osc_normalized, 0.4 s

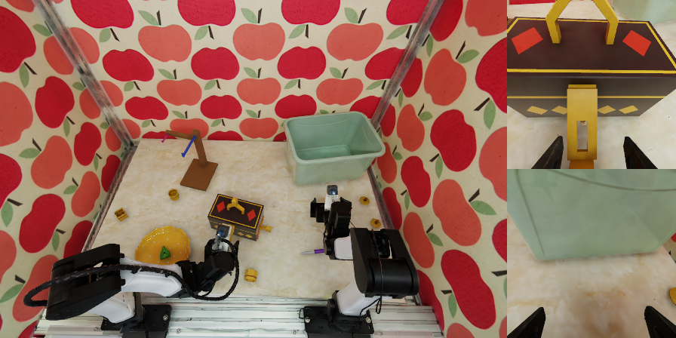R 381 -329 78, 91 -11 -40, -6 -99 13, 93. L 223 32 67, 82 -28 -50, -30 -95 5, 55. Camera -87 -64 885, 61 2 -79, 1 -100 -1

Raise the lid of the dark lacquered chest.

[0.000, 0.000, 0.000, 0.000, 0.000, 0.000, -1.00, 0.029, 0.023, -0.044, 0.041, 0.005, 0.018, -0.21]
